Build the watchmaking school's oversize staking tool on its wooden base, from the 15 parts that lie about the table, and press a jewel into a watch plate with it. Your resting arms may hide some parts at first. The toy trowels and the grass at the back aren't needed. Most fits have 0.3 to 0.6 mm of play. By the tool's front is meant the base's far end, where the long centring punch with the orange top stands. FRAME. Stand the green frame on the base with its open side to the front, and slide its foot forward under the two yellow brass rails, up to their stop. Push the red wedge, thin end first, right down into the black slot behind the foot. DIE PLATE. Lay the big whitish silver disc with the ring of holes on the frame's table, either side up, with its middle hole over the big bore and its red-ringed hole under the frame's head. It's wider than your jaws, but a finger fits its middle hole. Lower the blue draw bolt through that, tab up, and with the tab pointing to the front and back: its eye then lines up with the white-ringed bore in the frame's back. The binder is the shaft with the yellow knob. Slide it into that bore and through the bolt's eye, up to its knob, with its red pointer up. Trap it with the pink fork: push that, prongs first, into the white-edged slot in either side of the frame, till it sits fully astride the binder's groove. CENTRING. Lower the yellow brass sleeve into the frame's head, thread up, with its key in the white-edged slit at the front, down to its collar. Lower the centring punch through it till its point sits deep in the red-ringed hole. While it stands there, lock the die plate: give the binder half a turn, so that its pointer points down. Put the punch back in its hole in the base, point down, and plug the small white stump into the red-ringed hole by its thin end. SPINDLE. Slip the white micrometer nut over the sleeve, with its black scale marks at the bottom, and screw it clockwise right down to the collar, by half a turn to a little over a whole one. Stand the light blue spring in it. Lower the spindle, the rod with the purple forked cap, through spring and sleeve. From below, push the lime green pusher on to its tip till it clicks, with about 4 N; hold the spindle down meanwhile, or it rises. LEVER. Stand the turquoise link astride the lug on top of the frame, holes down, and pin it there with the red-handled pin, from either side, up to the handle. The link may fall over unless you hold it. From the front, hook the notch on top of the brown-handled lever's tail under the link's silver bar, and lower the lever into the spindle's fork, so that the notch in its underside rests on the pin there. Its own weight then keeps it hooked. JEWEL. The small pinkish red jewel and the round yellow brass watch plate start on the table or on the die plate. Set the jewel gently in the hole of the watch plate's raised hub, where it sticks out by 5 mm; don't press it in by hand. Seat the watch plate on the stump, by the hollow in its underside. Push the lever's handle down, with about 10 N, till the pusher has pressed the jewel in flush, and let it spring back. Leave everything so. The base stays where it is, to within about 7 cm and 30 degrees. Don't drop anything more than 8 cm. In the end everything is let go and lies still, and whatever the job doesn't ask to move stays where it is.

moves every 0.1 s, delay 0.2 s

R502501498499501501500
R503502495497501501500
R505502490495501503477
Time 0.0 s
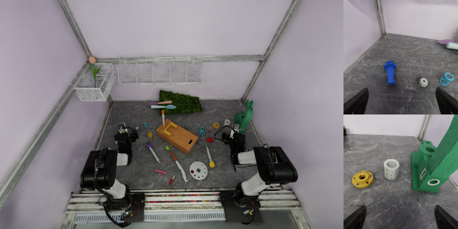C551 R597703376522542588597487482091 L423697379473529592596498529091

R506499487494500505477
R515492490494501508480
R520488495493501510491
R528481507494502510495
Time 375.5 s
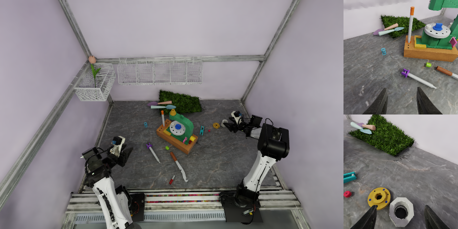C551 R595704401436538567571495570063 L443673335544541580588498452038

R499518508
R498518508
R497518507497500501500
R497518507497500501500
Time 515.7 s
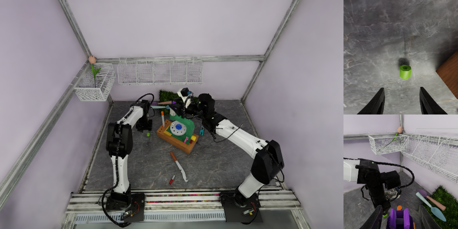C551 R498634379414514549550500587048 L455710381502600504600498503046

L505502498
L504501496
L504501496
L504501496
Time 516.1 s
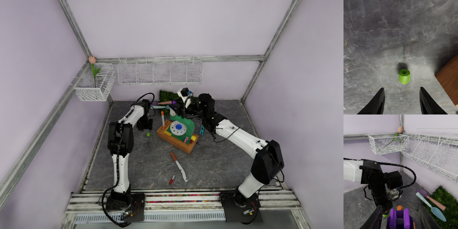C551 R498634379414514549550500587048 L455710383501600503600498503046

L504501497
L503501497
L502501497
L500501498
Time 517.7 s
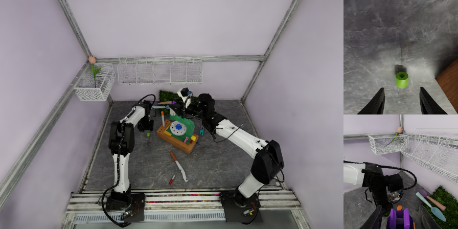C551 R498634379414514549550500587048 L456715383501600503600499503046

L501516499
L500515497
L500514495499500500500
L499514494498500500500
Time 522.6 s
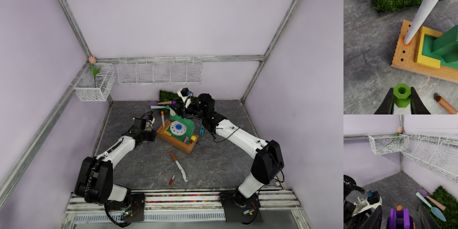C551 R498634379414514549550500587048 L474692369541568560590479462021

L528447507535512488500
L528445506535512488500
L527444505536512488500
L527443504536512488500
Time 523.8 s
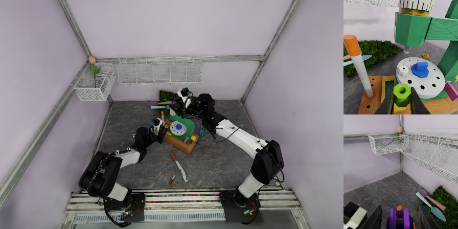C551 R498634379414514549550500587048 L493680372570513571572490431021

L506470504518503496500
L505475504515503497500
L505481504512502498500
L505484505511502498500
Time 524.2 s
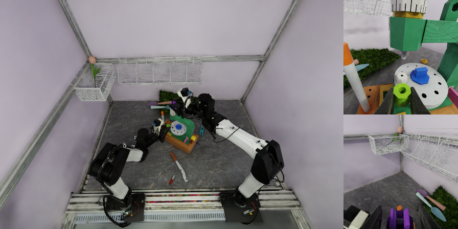C551 R498634379414514549550500587048 L495680374572506569569493428021

L505484506511502498500
L505483506511502498500
L505479505511502498500
L504476504512502498500
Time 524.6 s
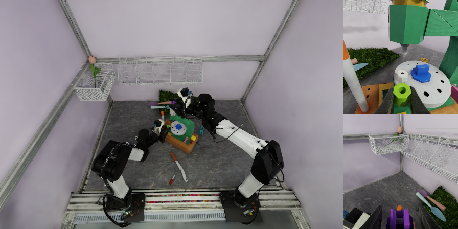C551 R498634379414514549550500587048 L495683374572507569569492428021

L504475504511502498500
L503477503511502498500
L503478503510501498500
L503479503510501498500
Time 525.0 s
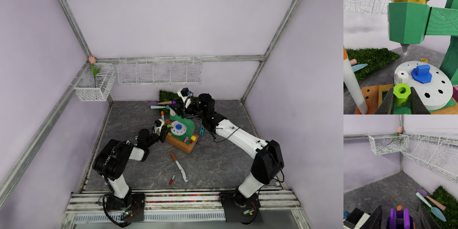C551 R498634379414514549550500587048 L496682375573505568568493427021

L502481503509501499500
L502486501507501499500
L501493500504501500500
L500498500
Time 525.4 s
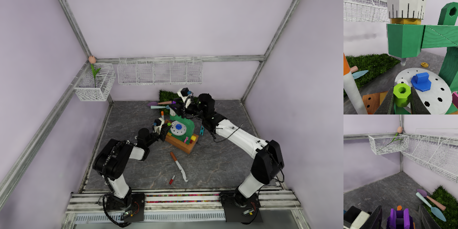C551 R498634379414514549550500587048 L497677375574498568568498426021

hold
hold
L499502501
hold
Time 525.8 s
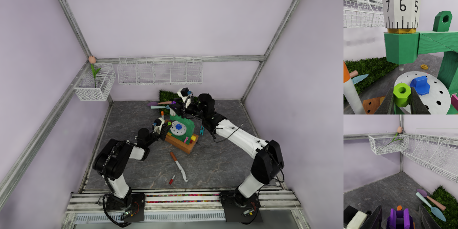C551 R498634379414514549550500587048 L497677375574498567567499426021

hold
L498502501
L497502501499499500500
L497502500
L498502500
L500502501
L501502502
L503502504
L504501506
L504501506
L505501506
L505502505
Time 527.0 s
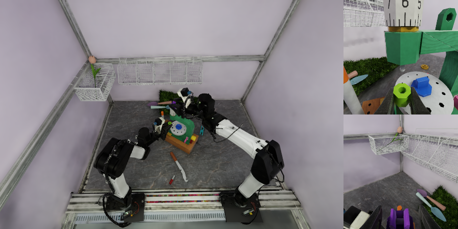C551 R498634379414514549550500587048 L498677377574497567567499426021

L505503506
L504504507498498501500
L504504507498498501500
L504505507498498501500
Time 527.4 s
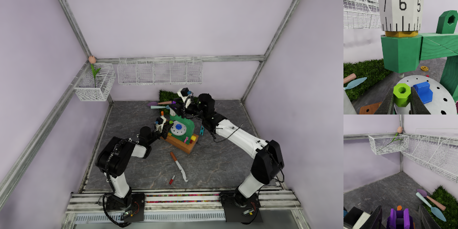C551 R498634379414514549550500587048 L500676378575496566566500425021

L505506507497498501500
L505507506497498501500
L505506506497498501500
L503506505497498501500
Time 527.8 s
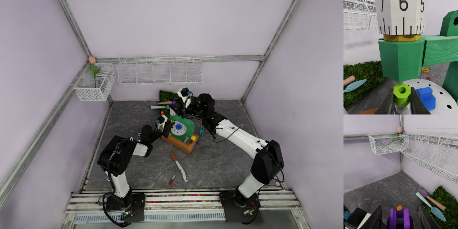C551 R498634379414514549550500587048 L502676380575496566566500425021

L502507504497498501500
L500507503497498501500
L500507502497498501500
L499506502497498501500
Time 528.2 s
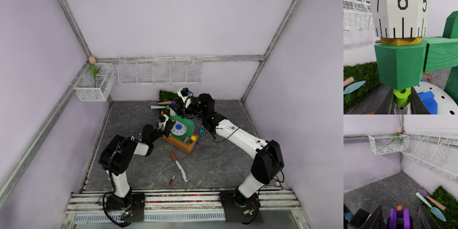C551 R498634379414514549550500587048 L503676381575496566567500425021

L500506502497499501500
L499505502
L500503501
L500502500
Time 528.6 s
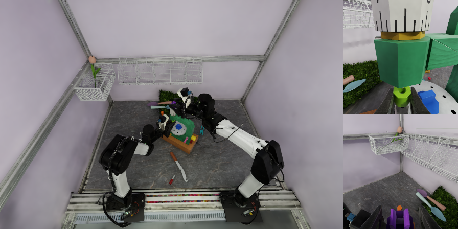C551 R498634379414514549550500587048 L503677381574498567567499426021

hold
hold
hold
hold
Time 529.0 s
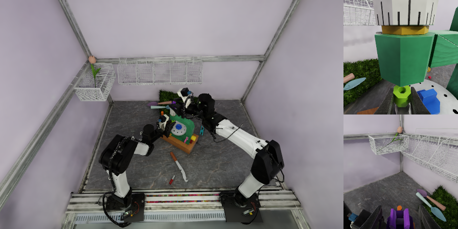C551 R498634379414514549550500587048 L503677381574499568567499426021

R500500500500500500494
R500500500500500500494
R500500500500500500488
R500500500500500500488
R500500500500500500488
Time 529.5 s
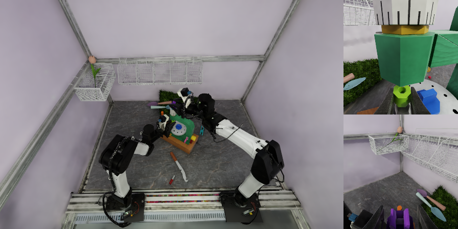C551 R498634379414514549550500587036 L503677381574499567567499426021

R500500500500500500488
R500500500500500500488
R500500500500500500488
R501500500500500500488
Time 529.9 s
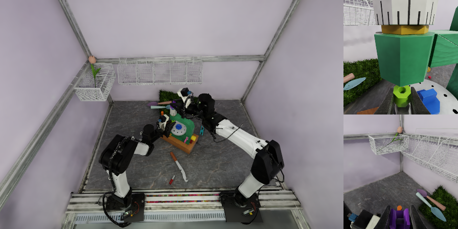C551 R498634379414514549550500587022 L503677381574499567567499426021

R500500500500500500494
R500500500500500500494
R501500501500500500494
R500500500500500500504
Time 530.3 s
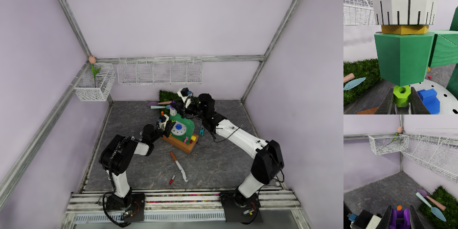C551 R498634379414514549550500587022 L503677381574499567567499426021

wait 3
L500498500
L500497500
L500495500
L501495500
L501494501
L500492500
L499491500
L499490500
L499488500
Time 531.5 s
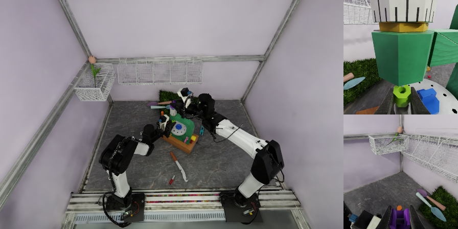C551 R498634379414514549550500587022 L503678381574500567567498426021

L499487500
L499487501
L499487501
L499487501
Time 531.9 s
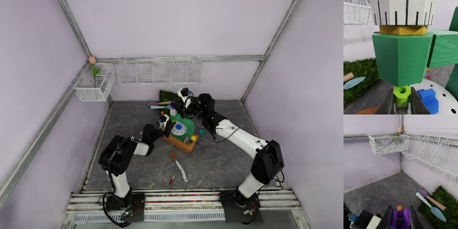C551 R498634379414514549550500587022 L503677381574500567567498426021

L499488501
L499488501
L499489501
L499490501
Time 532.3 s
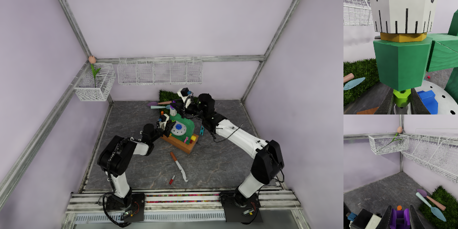C551 R498634379414514549550500587022 L503676381574500567567498426021

L499490501
L499490501
L499491501
L499494500
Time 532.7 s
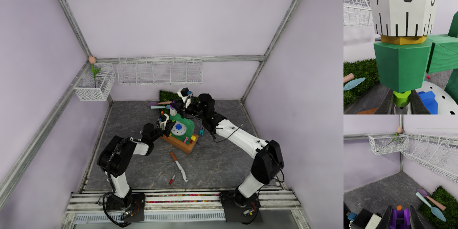C551 R498634379414514549550500587022 L503675381574500567567498426021

L500496500
L500496501
L500496501
L500497500
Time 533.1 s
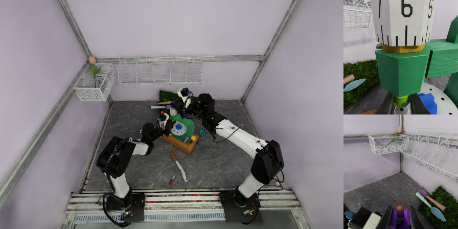C551 R498634379414514549550500587022 L503675381574500567567498426021

L500496500
L500497500
L500497500
L500497500
L500497500
L500497500
L500497500
L500497500
L500497500
L500497500
L500497500
L500497500
L500497500
R500503501 L500498500
R500505500 L500498500
R500508500 L500498500
R501510501 L500498500
R501513501 L500497500
R501515501 L500496500
R500515500 L500496500
R500515500 L500499500
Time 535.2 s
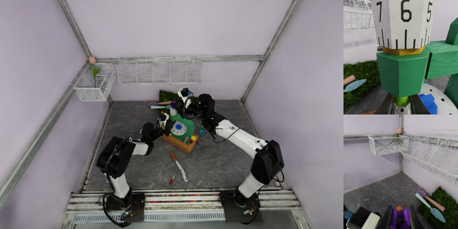C551 R498634379414512550550499587022 L503673381574498568568499426021

R501515500 L499498501
R501515500497500498500 L499497501
R500515500497500498500 L499496501499503501500
R501515500497500498500 L501495500500506500500
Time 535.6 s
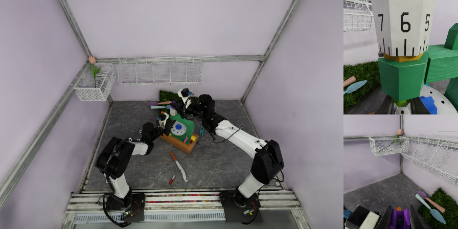C551 R498634379414511549550498587022 L503673381573499568568499427021

R501515500497500498500 L501495499500509500500
R500515500497500498500 L501499499499510501500
R501515500497500498500 L502500499500509501500
R501515501497500498500 L502500499500508500500
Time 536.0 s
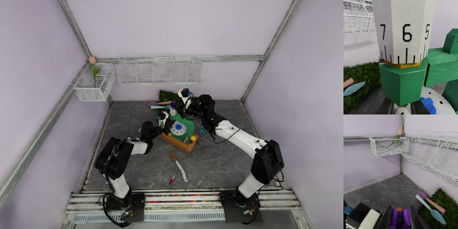C551 R498634379413510549549498587022 L503672381577499564564499423021

R501515501497500498500 L503499499501503500500
R501515501497500498500 L503499499501500499500
R501515501497500498500 L503499500501497499500
R501515501497500497500 L501499501501494499500
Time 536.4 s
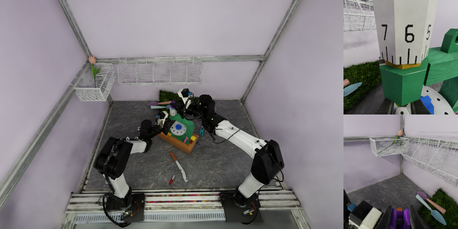C551 R498634379413510549549499587022 L503672381579500561561498421021

R501515501497500497500 L501499501501493499500
R500516500497500497500 L500500500501492499500
R500515500497500497500 L499500499501493499500
R500515500496500497500 L499500499501495499500
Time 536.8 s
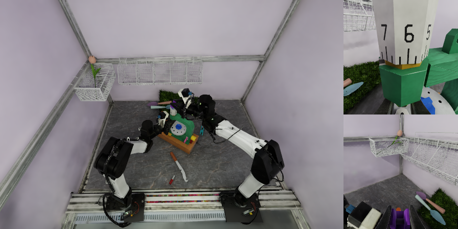C551 R498634379414510549550498587022 L503672381577500564564498423021

R500515500496500497500 L499499499501497499500
R500515500496500497500
R500515500496500497500
R500515500496500497500
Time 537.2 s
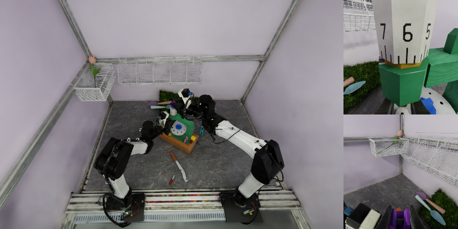C551 R498634379414509549549498587022 L503672382575500566566498425021

R500515500496500497500
R500515500496500497500
R500514500496500497500
R500513500496500497500 L500500499
R500512500496500497500 L500500499
R500510500496500497500 L500501499
R500508500496500497500 L500502499
R500506500496500497500 L500503499
R500504500496500497500 L500504499
R500502500496500497500 L500504499
R500501500496500497500 L499505499
R500501500496500497500 L499506499
R500502499497500497500 L499506499
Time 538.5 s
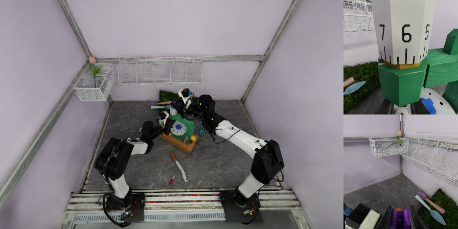C551 R498633379414510549549498587022 L503671382575499566566499425021

R500503499497500498500 L499508499
R500503499497500498500 L499508499
R500503499497500498500 L499508499
R500503499497500498500 L500507499
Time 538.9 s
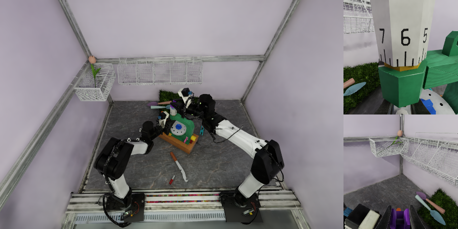C551 R498633379414510549549498587022 L503671381574498567567499426021

R500503500497500498500 L500507500
R501503500497500498500 L500507500
R501503500 L500507500
R500503500 L500507501
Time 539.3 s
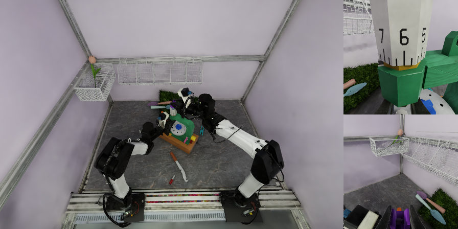C551 R498633379414512549549499587022 L503671381574497567567500426021

R500502500 L500507500
L500507500
L500507500
L500507500
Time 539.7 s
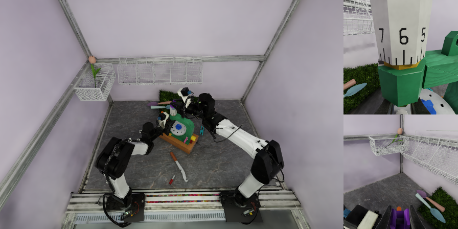C551 R498633379414513549549499587022 L503671381574496567567500426021

L500506500
L500506500
L500506500
L500506500
L500506500
L500505500
L500504500
L500504500
L500503500
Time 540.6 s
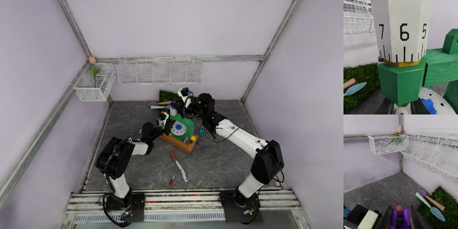C551 R498634379414514549550500587022 L503672381574497567567499426021

L500503500
L500503500
L500503500
L500503500499500501526
L500503500499500501526
L500502500499500501516
hold
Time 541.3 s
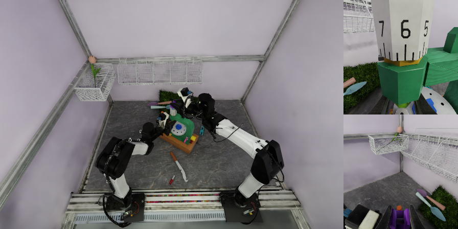C551 R498634379414514549550500587022 L503673381574498568568499426045

L500498500
L500497500
L500496500
L500496500
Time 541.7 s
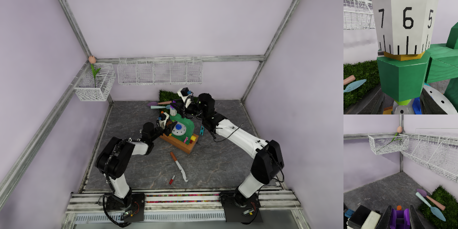C551 R498634379414514549550500587022 L503673381574499568568498426046

L500497499
L500497499
L500497500
L500497500
L500497500
L501497500
L500497500
L500497500
L500497500
L500497500
L500497500
L500497500
L500497500
L500497500
L500497500
L500497500
L500498500
L500498500
L500498500
L500498500
hold
R500500500501500500527
R500500500501500500527
R500498500501500500517
R501494500
R502492500503501501500
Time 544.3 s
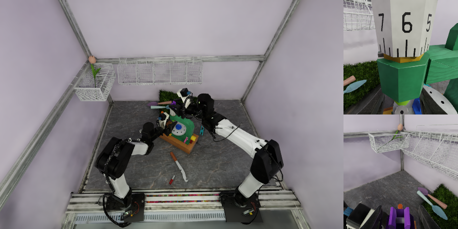C551 R498636379414516548549501587048 L503673381574499568568498426046

R502492500503501501500
R502492500503501501500
R502492500503501501500
R501492500503501501500
R501493500503501501500
R502493500
R502494500
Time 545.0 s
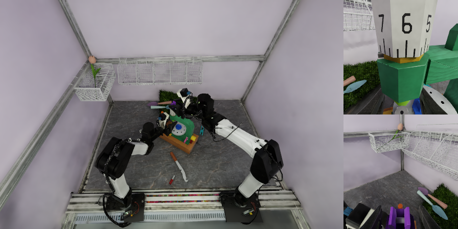C551 R498635379414515548549501587048 L503673381574499568568499426046

R502496499
R501496499
R501497499
R501497499
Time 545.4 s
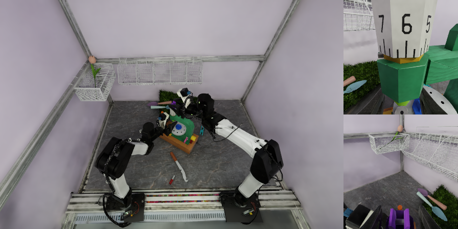C551 R498635379414514549549501587048 L503673381574499568568499426046

R500498499
hold
hold
hold
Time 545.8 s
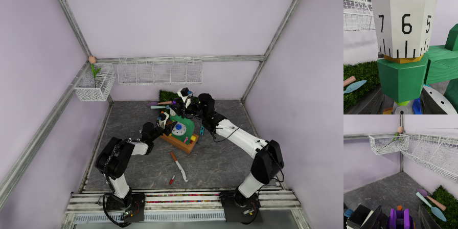C551 R498634379414514549549500587048 L503673381574499568568499426046

hold
R502500498 L497499498501501499500
R504500496501499500500 L494498496
R510499492 L489498489
R515497488502498500500 L484500483
R521497485501498500500 L477509476497500501500
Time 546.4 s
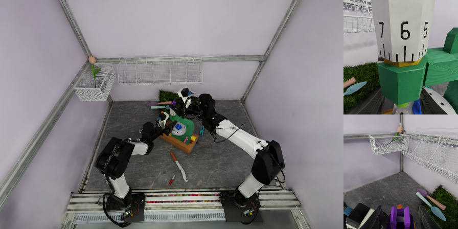C551 R499634378414514549549500587048 L503671381574497567567500426046

R526497484500498500500 L474517474494500502500
R527502483496499499500 L478525467489498505500
R527508483491500498500 L482529463486496507500
R520512486489500497500 L488529467486496508500
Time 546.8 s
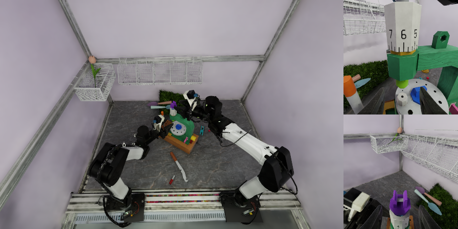C551 R509632373415513550551498586048 L494671372572499569569499428046

R519518489484502496500 L489535468484495510495
R520523491478505495500 L491543465481495511495
R518524493478505495500 L491544467481495511500
R520521495476507495500 L490543465481494512500
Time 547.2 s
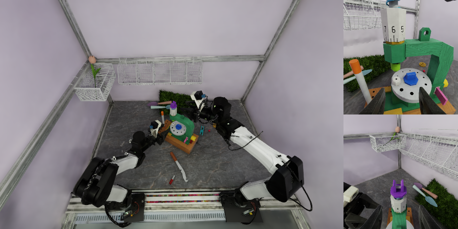C551 R515633369417520551553505585048 L492673361570508571571497430042

R522516497476509495500 L489544463481493513500
R518509499480508497500 L489543469482494512500
R514509511480509496500 L487545468481493512495
R511512522478510496500 L485547467480492513495
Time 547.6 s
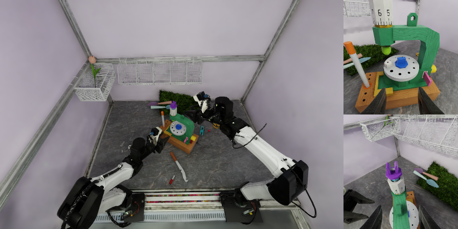C551 R520636369421533553559516579048 L491674351568516572573497432042

R507519535476512495500 L484550460479491514494
R505532541474513494500 L484549458479490514500
R504536531476510494500 L483548469480489513500
R507539527476511494500 L482553469479488514500
